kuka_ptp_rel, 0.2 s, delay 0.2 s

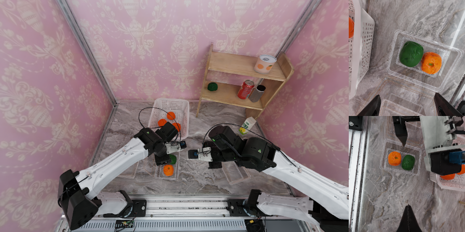R joints 53 70 73 -57 -8 -41, 168 -45 248, 24 53 -81, 95 3 30, 0. L joints -44 82 71 -67 -4 35, 215 117 170, 22 -11 -97, -96 -22 -19, 74. Camera -53 66 798, 63 0 -77, 0 -100 0

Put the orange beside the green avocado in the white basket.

R: PTP_REL {A1 -0.15, A2 -0.44, A3 0.03, A4 -1.74, A5 1.12, A6 4.76}
L: PTP_REL {A1 -0.78, A2 2.88, A3 -0.85, A4 0.60, A5 0.92, A6 2.45}
L: GRIP(75.0)
